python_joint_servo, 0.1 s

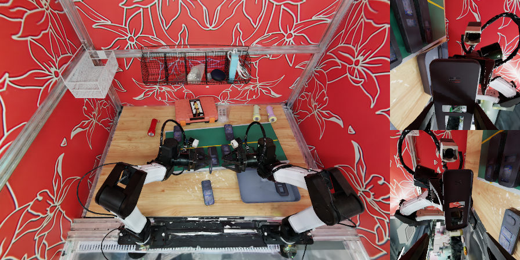R joints 19 90 34 33 -70 67, 262 -54 160, 1 99 -12, 3 -12 -99, 68. L joints -24 96 37 38 64 -71, 272 21 150, 2 -99 -15, -1 -15 99, 47. Camera -99 63 864, 61 2 -79, 0 -100 -2
right.servo_j([0.332, 1.572, 0.589, 0.582, -1.219, 1.163])
right.gripper.move(0.068)
left.servo_j([-0.412, 1.667, 0.646, 0.670, 1.114, -1.240])
left.gripper.move(0.047)

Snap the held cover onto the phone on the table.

right.servo_j([0.305, 1.497, 0.803, -0.162, -1.079, 0.599])
right.gripper.move(0.069)
left.servo_j([-0.463, 1.554, 0.756, 0.028, 0.935, -0.939])
left.gripper.move(0.002)
